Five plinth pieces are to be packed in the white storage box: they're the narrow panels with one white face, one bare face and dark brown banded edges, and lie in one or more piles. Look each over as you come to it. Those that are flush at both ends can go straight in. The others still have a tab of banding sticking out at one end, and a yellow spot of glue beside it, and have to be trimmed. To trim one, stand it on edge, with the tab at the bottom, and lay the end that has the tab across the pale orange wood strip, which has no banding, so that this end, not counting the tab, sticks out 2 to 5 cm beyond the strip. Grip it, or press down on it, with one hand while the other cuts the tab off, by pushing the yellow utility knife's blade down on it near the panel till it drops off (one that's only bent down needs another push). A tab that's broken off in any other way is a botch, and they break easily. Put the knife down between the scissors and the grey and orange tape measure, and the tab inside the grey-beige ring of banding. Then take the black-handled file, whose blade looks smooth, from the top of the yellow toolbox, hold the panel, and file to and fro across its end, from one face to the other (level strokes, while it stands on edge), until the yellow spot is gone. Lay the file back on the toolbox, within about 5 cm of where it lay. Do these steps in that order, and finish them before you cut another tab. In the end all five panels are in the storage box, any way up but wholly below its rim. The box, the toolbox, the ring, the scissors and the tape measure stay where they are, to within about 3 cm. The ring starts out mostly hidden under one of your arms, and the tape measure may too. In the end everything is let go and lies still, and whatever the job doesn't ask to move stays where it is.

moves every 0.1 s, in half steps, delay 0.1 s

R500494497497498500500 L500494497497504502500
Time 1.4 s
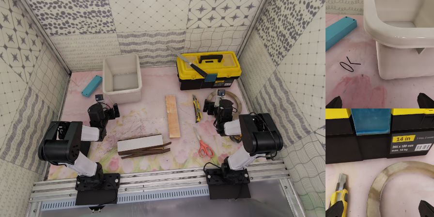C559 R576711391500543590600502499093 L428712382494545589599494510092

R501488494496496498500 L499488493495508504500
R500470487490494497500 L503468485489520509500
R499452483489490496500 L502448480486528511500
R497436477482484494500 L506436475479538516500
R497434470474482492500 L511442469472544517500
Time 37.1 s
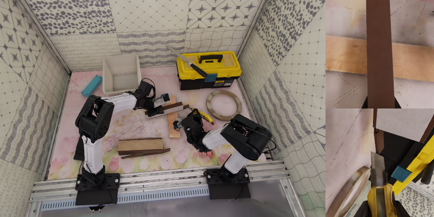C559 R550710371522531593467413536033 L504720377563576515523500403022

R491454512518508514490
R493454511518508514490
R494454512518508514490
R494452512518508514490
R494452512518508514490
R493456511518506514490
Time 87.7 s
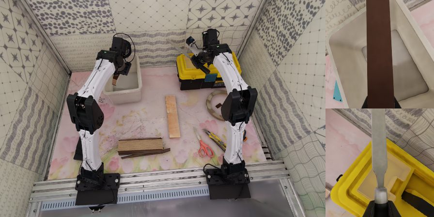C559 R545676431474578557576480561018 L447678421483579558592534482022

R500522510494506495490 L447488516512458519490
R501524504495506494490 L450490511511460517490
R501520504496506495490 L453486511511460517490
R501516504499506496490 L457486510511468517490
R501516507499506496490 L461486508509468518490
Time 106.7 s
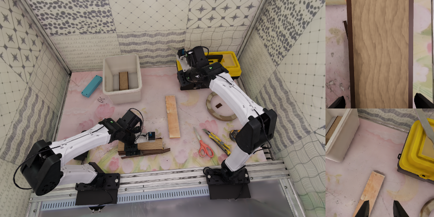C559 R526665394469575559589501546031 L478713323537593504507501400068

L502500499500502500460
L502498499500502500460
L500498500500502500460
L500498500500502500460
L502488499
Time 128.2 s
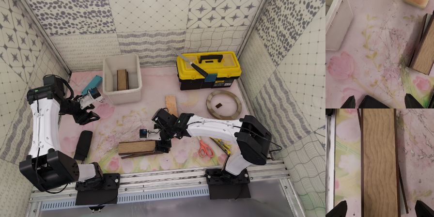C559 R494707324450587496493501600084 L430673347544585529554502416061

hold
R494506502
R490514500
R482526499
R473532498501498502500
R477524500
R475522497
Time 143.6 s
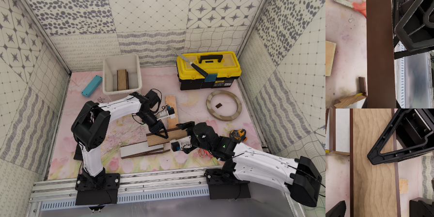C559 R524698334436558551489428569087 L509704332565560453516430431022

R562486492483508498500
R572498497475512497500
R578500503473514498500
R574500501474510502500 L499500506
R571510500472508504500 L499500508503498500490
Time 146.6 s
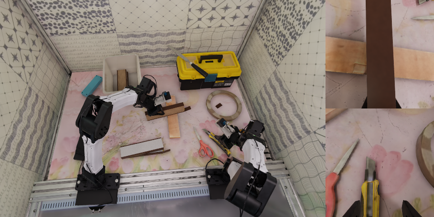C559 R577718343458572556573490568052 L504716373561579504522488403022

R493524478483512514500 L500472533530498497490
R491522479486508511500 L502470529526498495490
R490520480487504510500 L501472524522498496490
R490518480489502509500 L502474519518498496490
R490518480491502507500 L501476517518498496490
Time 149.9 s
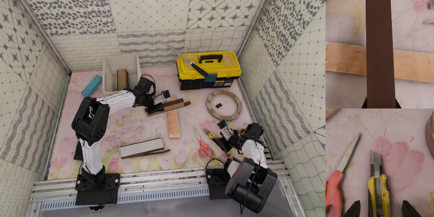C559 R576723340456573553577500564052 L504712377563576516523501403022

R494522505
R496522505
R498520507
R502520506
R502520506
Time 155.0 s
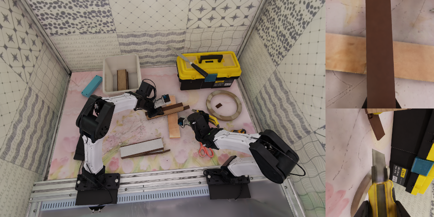C559 R555709368519546587491413548033 L504721376562578514523499403022

R489454531543500464490 L501502504
R483454524538502478490
R481454518534504489490
R484454512529506498490
R488462507524506502490
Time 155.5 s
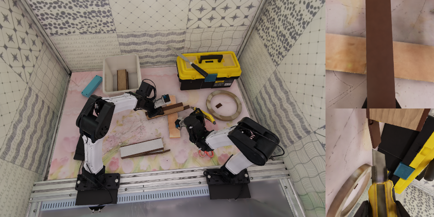C559 R552708371523532592470412537033 L504721377562577514523499403022

R486466505521506507490
R482470504520506510490
R481470505517506512490 L500504500
R482470506517506512490
R488468507515506513490
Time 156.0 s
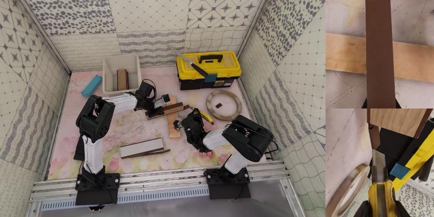C559 R550708371523529593467412535033 L504721377562577515524499403022

R492472506515506513490 L498504501
R495472506515506513490 L498504501
R495472506515506513490
R495472506515506513490
R495474506515506513490
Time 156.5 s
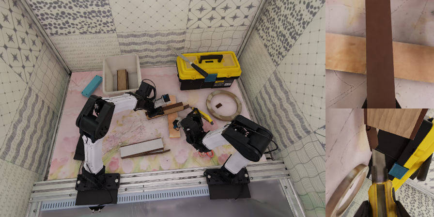C559 R550707371523527593468411534033 L504721377562577515524499403022

R495478506511506511490
R498488504508504507490
R500494500
hold
R500504497
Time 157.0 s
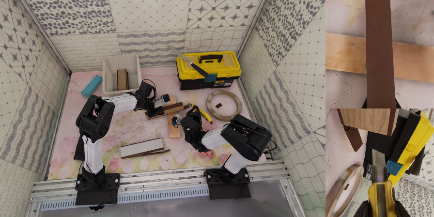C559 R549704372525522594474408529033 L504721377562577515524499403022

R502506499 L498504501
R502506499
R502506499
R502506499
R502504499
R502504499
R502504499
R502504499
R502504499
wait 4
R494504499497496500490
R489508499
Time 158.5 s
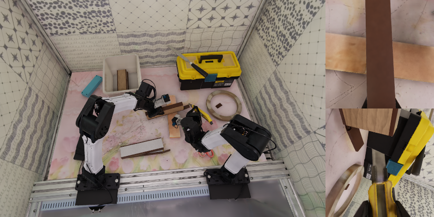C559 R549704372524523594474408529033 L504721377562577515524499403022

R480514500496492501490
R474518500496492501490
R476518501496492501490
R481514502500494503490
R488510504502496506490
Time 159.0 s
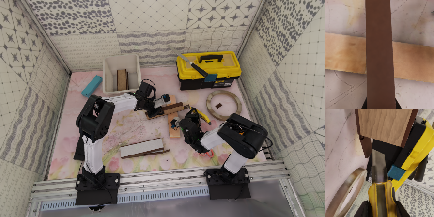C559 R547708371521526594470410532033 L504721377562577515524499403022

R491510505505498506490
R494508502505500506490
R498510501504500505490 L498502501
R503512500
R504514499
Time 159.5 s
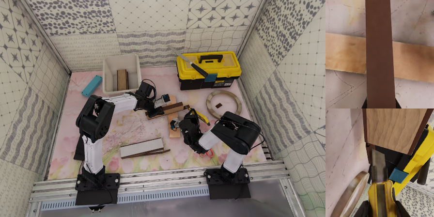C559 R546711372520526595472409531033 L504721377562577515524499403022

R506516498
R504514499
R503504500504500505490
R501500502504500505490
R502496503505500506490
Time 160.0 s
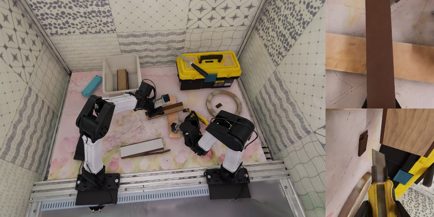C559 R547715371519527594470410532033 L504721377562577515524499403022

R501498504504502505490
R502498503
R501496504
R501494504
R501494504
R501494504
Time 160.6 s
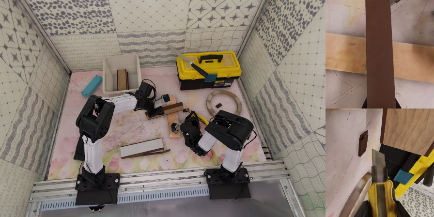C559 R547715371519526595471409531033 L504721377562577515524499403022

R500496503
hold
hold
hold
hold
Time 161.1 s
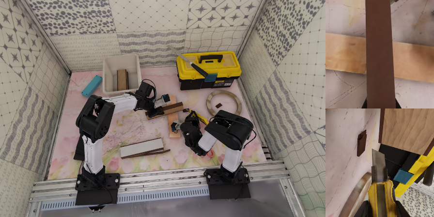C559 R547715371519526595472409531033 L504721377562577515524499403022

hold
R510488503
R521478504
R536470497496502508490
R547468489491500515490
R548488470483498524490
R545518457473498531490
R538542445464498535490
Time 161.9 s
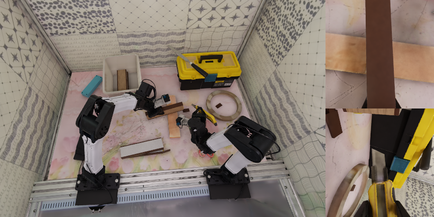C559 R556705371520527594488405530033 L504721377562577515524499403022

R538552438461498538490
R538554435458500540490
R540560431456500542490
R538564435454502541490
R535568437454502541490
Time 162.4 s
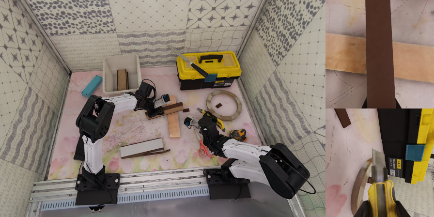C559 R564706363513545589517411542033 L504721377562577515524499403022

R529570442452500543490
R523566444454500546490
R512560447460496549490
R503552449462494552490
R492546448465492553490
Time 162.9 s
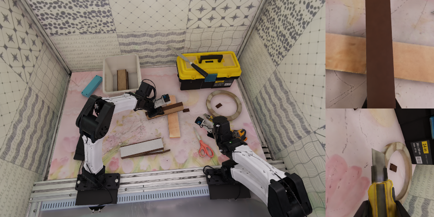C559 R574712357505562578545429554033 L504721377562577515524499403022

R484544444466490554490
R473542442467488559490
R467540442468490560490
R463540443468490560490
R461538444468488560490
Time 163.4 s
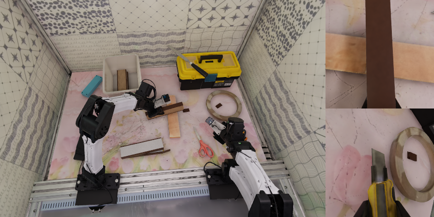C559 R577717351489571569566453558033 L504721377562577515524499403022

R464534447470490562490
R465530451471488563490
R462520458480486559490
R463510468487484555490
R462504481498482542490
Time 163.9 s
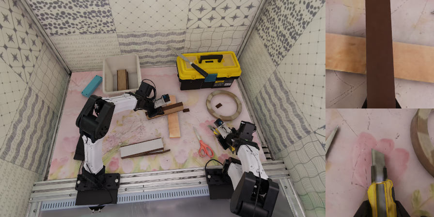C559 R579725343470577556580488559033 L504721377562577515524499403022

R464502490503482533490
R465500494508482524490
R469498499509486518490
R470502498509488515490
R468508492507488515490
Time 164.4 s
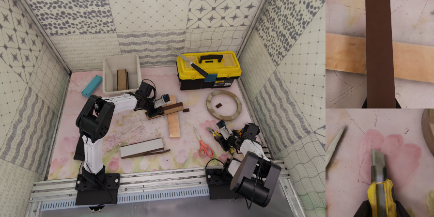C559 R578728343462575555579496561033 L504721377562577515524499403022

R469510489504488515490
R471506489504490515490
R473504491505490514490
R470500488504490515490
R471500485503490513490
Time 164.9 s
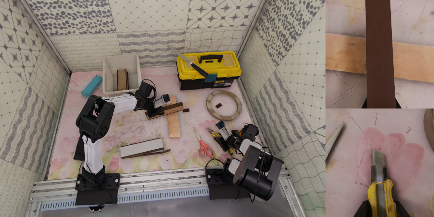C559 R578730344461573555579495562033 L504721377562577515524499403022

R469500483500492513490
R469500483500492513490
R471500482498492514490
R472500481498492514490
R474500482498492514490
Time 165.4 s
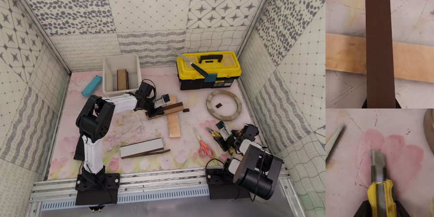C559 R577730344460573556578495562033 L504721377562577515524500403022

R476500486499494511490
R484498489498496507490
R492498496
hold
hold
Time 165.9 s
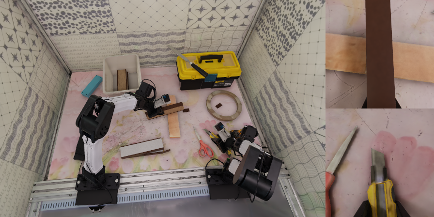C559 R574730341455571554577500564033 L504721377562577515524500403022

R502498503
R502498503
R502498503
R502498503
R502498503
R502498503
R502498503
R502498503
R502498503
R502498503
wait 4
R500500500500500500514
R500500500500500500513
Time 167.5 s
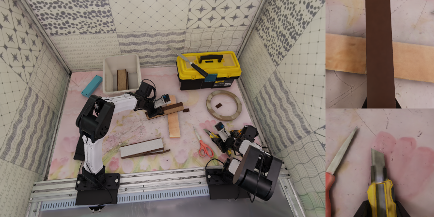C559 R574730342455571554577500564033 L504721377562577515524500403022

R500500500500500500512
hold
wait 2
R502494496
R502488493
R507468489
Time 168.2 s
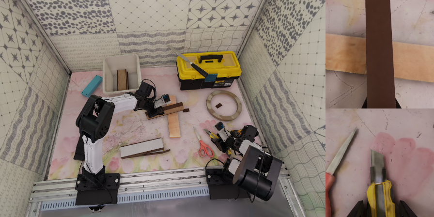C559 R574729342455571554576499565045 L504721377562577515523500403022

R509454485498502501500
R499454493491510505500
R483464498485516509500
R468484515474530515500
R467496533467544516500
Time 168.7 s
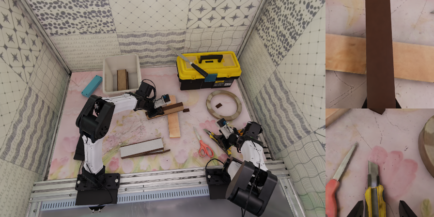C559 R573719343456570556577498564045 L504721377562577515523500403022

R475500555464558513500
R485498575467568510500
R492494587471574508500
R494490593475578507500
R494488593478576504500
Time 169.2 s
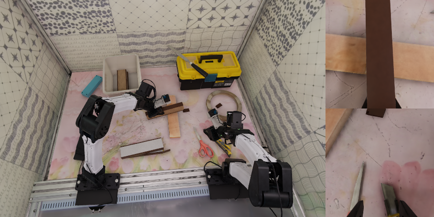C559 R562721352462581545589518542045 L504721377563577515523500403022

R491484593481576505500
R490488589481574505500
R488492583479572506500
R489494574478568504500
R492498565475566504500
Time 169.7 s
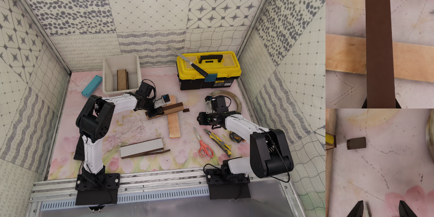C559 R555718368474586543596526506045 L504721377563577515523500403022

R495502552472566504500
R498506542470564503500
R497510532468564502500
R497512528468562502500
R497512522468560502500
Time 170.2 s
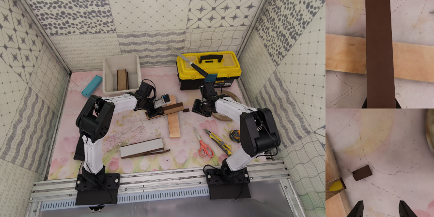C559 R550717378481592535591530470045 L504721377563577515523500403022

R500514520467560500500
R504514518467560500500
R504514515466560499500
R507520509466558499500
R508524504464558500500
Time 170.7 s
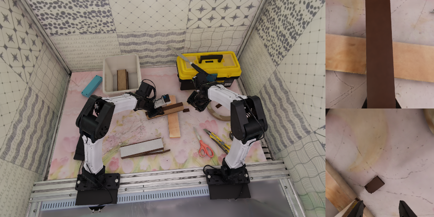C559 R546717385485596523574526438045 L504721377563577515523500403022

R508530497464558500500
R508534491464554500500
R511528489472542499500
R513528487473540498500
R511526489475540497500
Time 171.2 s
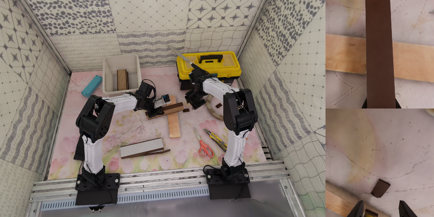C559 R544720386485598510555516418045 L504721377563577515523500403022

R509526493476538498500
R512528493475540497500
R514526492473542498500
R517524492475538497500
R518522491479532496500
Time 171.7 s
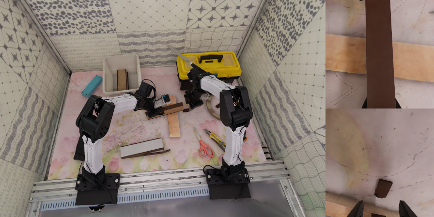C559 R542723387482598502537508407045 L504721377563577515523500403022

R520518490484522495500
R520516490487516493500
R521514491491510492500
R522516493491508492500
R522516493493508491500
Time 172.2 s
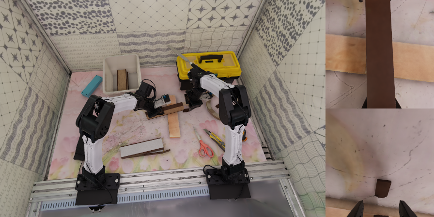C559 R542723386482598499530504405045 L504721377563577515523500403022

R521514494494506492500
R515510496497504492500
R509504498
R507502499
hold
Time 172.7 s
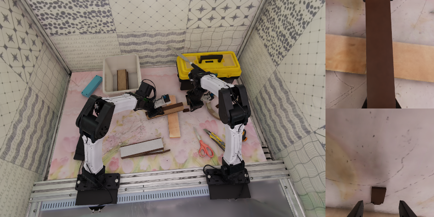C559 R544725386485599496527501404045 L504721377563577515523500403022

hold
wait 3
R495502496
R491504495
R489510496
R488516497
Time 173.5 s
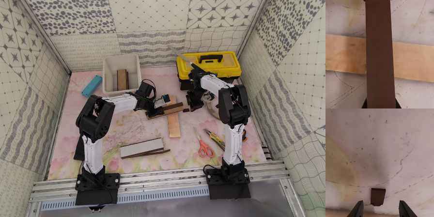C559 R544725386485599496527501404045 L504721377563577515523500403022

R488520497
R486524498
R485520497
R486520498
R486522498
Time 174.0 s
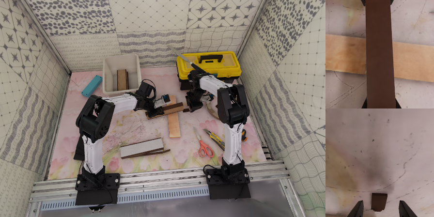C559 R544727386485599496526500403045 L504721377563577515523500403022

R486524498
R488526497
R488520497
R490520497
R490522497
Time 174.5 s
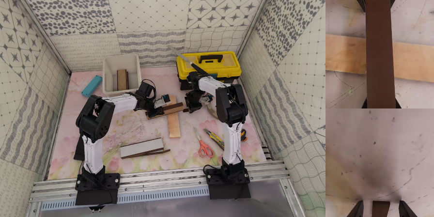C559 R543730386485599496526500403045 L504721377563577515523500403022

R490524497
R491522495
R500500500
R500500500500500500500
R498498501
R496498501
R496498501500498500460
R496498501500498500460
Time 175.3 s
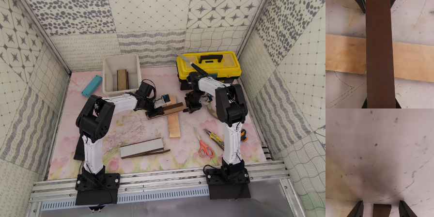C559 R543731386485599496526500403024 L504721377563577515523501403022

R496498501501498502477
R496498501501500502481
R497500500501500502481
R498500501501500502481
R499490498
R501482494
R518466481503496498490
R535450467506492495490
R556442454508486491490
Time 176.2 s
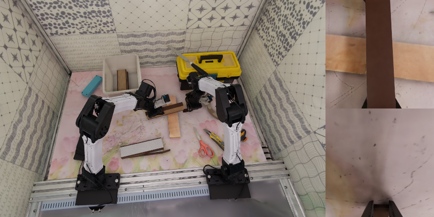C559 R544730384486599496527499404020 L504721377563577515523501403022

R572440456513480487490
R575452462513478487490
R579462464513472485490
R580466466515464483490
R570468473515466486490
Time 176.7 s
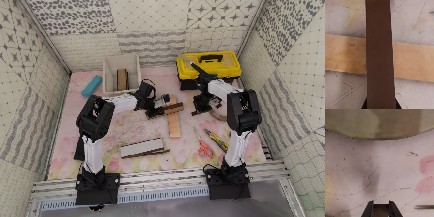C559 R557723376494600499538502408020 L504721377563577515523501403022

R575466482517462486490 L499500498
R580468489519460485490
R574474491517462486490
R576476504518460484490
R579478517518458484490
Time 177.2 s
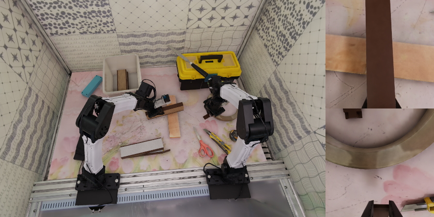C559 R572719371500600505556504417020 L504721377563577515523501403022

R576480522516460485490
R577478534518460484490
R574476546519456485490
R564476549519460485490
R562470563521456484490
